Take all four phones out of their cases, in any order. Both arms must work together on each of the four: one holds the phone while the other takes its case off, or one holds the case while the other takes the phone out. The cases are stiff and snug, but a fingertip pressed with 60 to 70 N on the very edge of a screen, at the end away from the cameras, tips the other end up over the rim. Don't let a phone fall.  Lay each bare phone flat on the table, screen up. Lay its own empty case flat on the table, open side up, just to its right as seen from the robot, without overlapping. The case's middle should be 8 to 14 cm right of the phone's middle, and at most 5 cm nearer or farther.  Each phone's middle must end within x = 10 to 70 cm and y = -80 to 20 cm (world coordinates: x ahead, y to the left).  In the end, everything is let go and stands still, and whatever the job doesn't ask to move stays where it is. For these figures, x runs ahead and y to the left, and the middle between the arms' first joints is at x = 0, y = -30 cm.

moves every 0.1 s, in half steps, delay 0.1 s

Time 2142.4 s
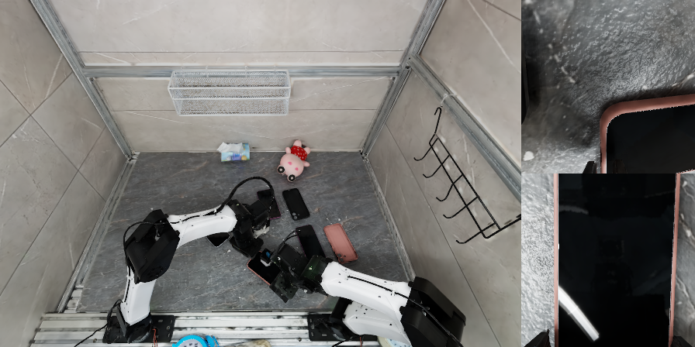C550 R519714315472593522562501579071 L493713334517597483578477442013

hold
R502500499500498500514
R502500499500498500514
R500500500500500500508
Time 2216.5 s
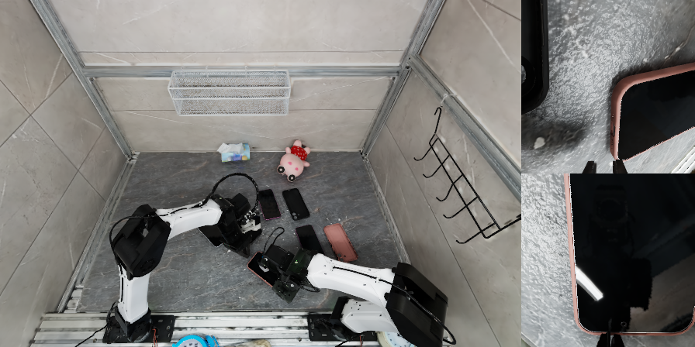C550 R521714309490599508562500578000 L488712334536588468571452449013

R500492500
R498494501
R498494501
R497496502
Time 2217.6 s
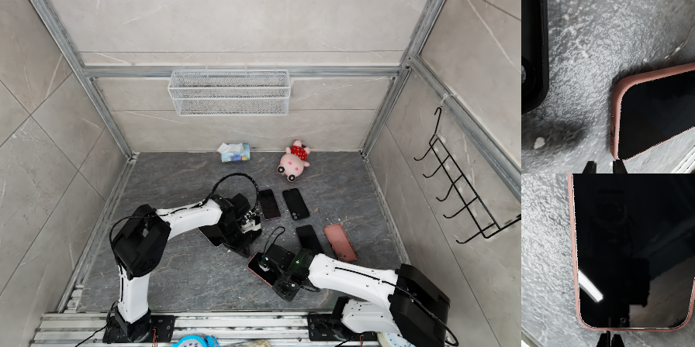C550 R521712309489599509562500578000 L488712334536588468571452449013

R505530497
R507532496
R507530496
R505524497
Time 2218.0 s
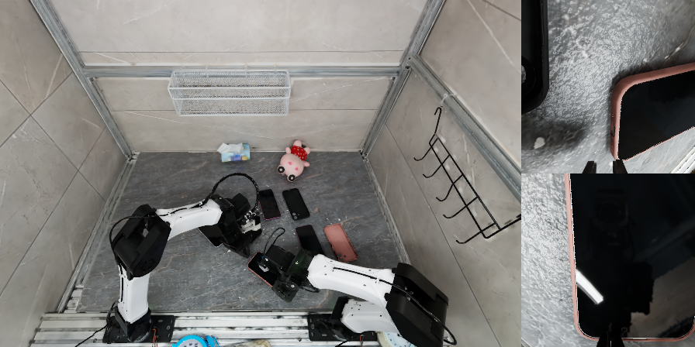C550 R521715309488599509562500578000 L488712334536588468571452449013

R505520497
R505518497
R505518497
R505518497
R505518497
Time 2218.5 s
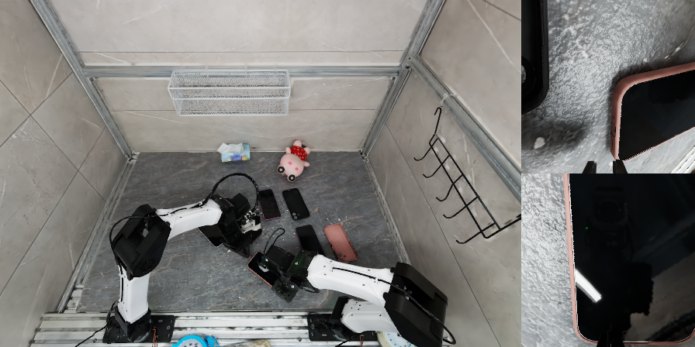C550 R521715309488599509562500578000 L488712334536588468571452449013

R505518497
R505516497
R505516497
R507514496
R507512496
R509510495498500497500
R509508495
R510506494
R510504494497500495500
R513502495497500495500
R513500495496500493500
R513500495496500493500
R512500493496500493500
R512500493496500493500
R512502493496500493500
R512502493497500495500
R509500495
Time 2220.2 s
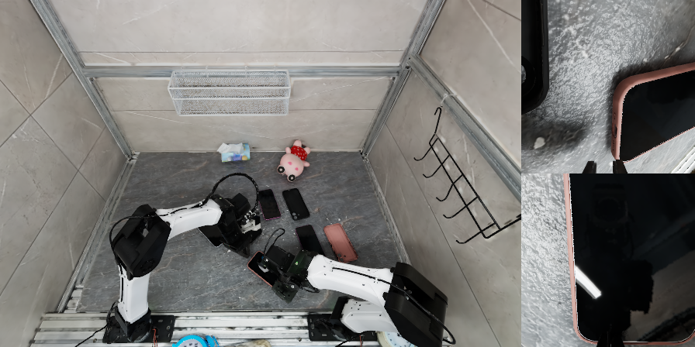C550 R521715309488599509562500578000 L488712334536588468571452449013

R509500495
R507500496
R505500497
hold
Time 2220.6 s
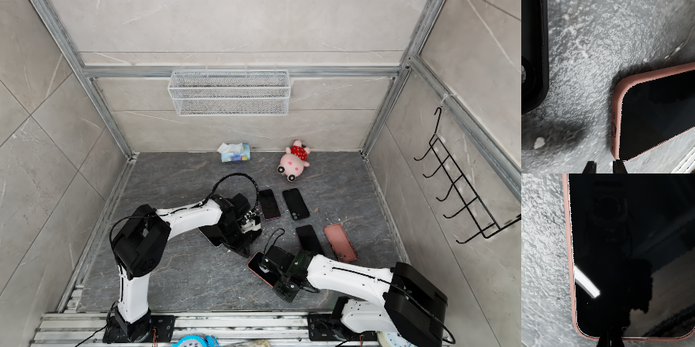C550 R522715309490599508562500578000 L488712334536588468571452449013

R507492496498500497500
R511484496497500495500
R510478497
R496472505
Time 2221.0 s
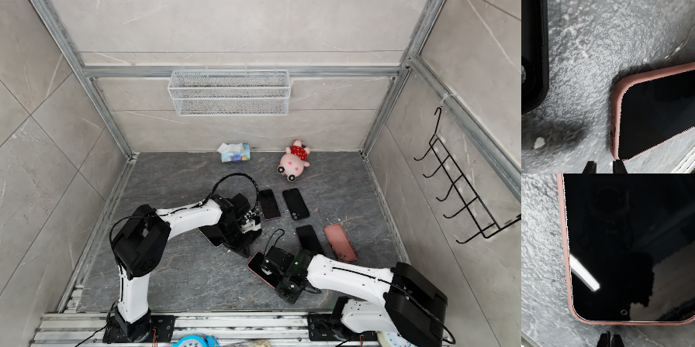C550 R525715307495600505562499579000 L488712334536588468571452449013

R480478514505500509500
R472486519507500512500
R468494521508500514500
R465498523509500516500
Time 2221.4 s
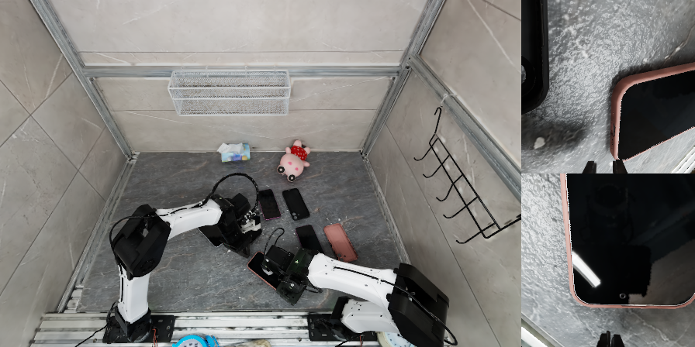C550 R525713306496600504561499579000 L488712334536588468571452449013

R465498523511500515500
R468504521508502514500
R475508517507502512500
R479508515506502510500
